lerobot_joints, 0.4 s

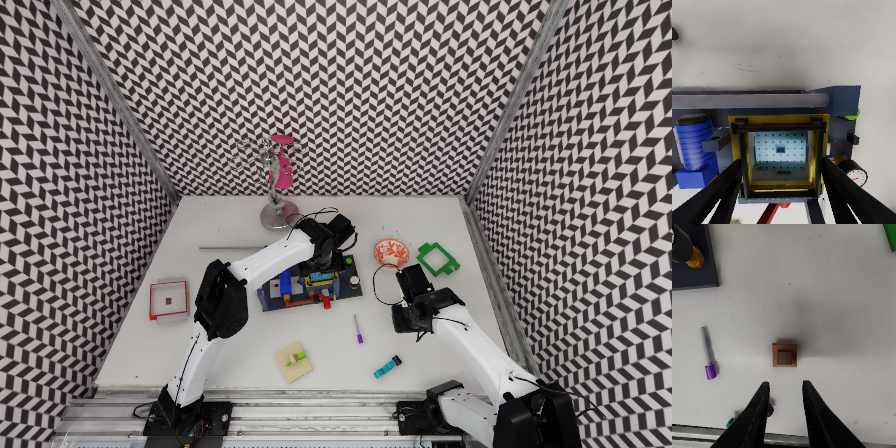R joints 18 65 41 -51 3 13, 212 -243 75, 26 3 -96, 9 -100 -1, 36. L joints -45 132 119 -68 -13 -53, 375 -11 77, 26 5 -96, 17 -99 0, 78. Camera -107 -60 880, 63 0 -77, 0 -100 -1
{"right_j1.pos": 18.1, "right_j2.pos": 64.6, "right_j3.pos": 41.0, "right_j4.pos": -50.7, "right_j5.pos": 2.7, "right_j6.pos": 12.6, "right_grip.pos": 40, "left_j1.pos": -44.6, "left_j2.pos": 131.7, "left_j3.pos": 119.3, "left_j4.pos": -68.0, "left_j5.pos": -13.0, "left_j6.pos": -53.4, "left_grip.pos": 87}

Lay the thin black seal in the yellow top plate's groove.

{"right_j1.pos": 18.1, "right_j2.pos": 64.6, "right_j3.pos": 41.0, "right_j4.pos": -50.7, "right_j5.pos": 2.7, "right_j6.pos": 12.6, "right_grip.pos": 41, "left_j1.pos": -44.6, "left_j2.pos": 130.4, "left_j3.pos": 116.2, "left_j4.pos": -65.3, "left_j5.pos": -13.1, "left_j6.pos": -53.0, "left_grip.pos": 75}
